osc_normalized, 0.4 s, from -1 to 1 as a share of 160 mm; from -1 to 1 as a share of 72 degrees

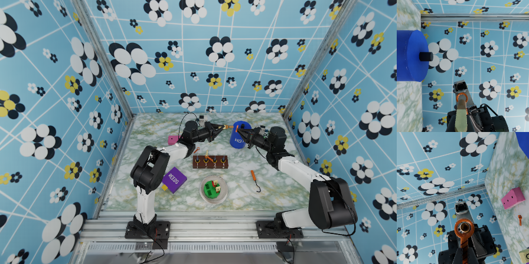R 402 -141 247, 68 72 -14, -25 5 -97, 6. L 431 -57 239, 39 -92 1, 0 0 100, 8. Camera -116 65 884, 62 0 -78, 0 -100 -1

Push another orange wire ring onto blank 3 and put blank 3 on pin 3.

[-0.006, 0.045, 0.000, 0.000, 0.000, 0.000, 1.00, 0.000, 0.000, 0.000, 0.000, 0.000, 0.000, 1.00]
